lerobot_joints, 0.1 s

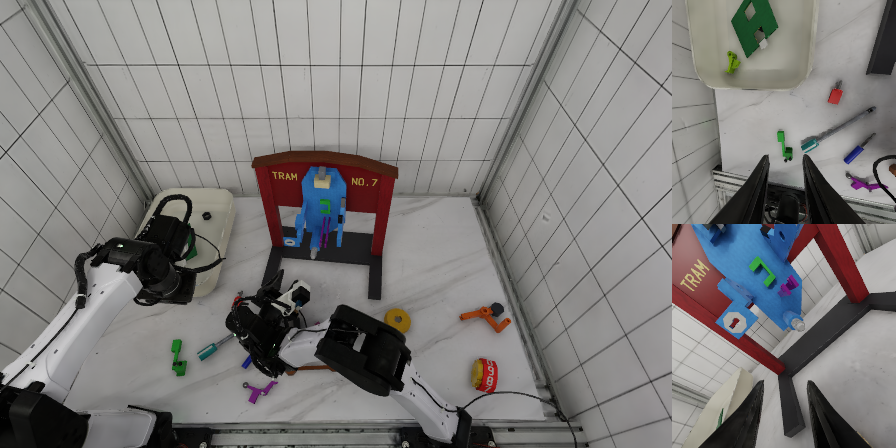R joints 66 130 74 37 82 63, 342 56 116, 96 -28 -4, -23 -69 -69, 43. L joints -12 77 73 -73 -14 -10, 267 292 181, 27 19 -94, 3 -98 -19, 34. Camera -120 -62 880, 64 0 -76, 0 -100 0
{"right_j1.pos": 66.1, "right_j2.pos": 129.6, "right_j3.pos": 74.3, "right_j4.pos": 36.6, "right_j5.pos": 82.0, "right_j6.pos": 62.5, "right_grip.pos": 46, "left_j1.pos": -11.8, "left_j2.pos": 76.7, "left_j3.pos": 72.9, "left_j4.pos": -72.5, "left_j5.pos": -13.8, "left_j6.pos": -10.2, "left_grip.pos": 37}

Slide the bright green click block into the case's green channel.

{"right_j1.pos": 66.9, "right_j2.pos": 126.2, "right_j3.pos": 76.0, "right_j4.pos": 32.5, "right_j5.pos": 80.8, "right_j6.pos": 59.1, "right_grip.pos": 47, "left_j1.pos": -7.3, "left_j2.pos": 77.3, "left_j3.pos": 68.5, "left_j4.pos": -72.7, "left_j5.pos": -9.6, "left_j6.pos": -5.6, "left_grip.pos": 38}
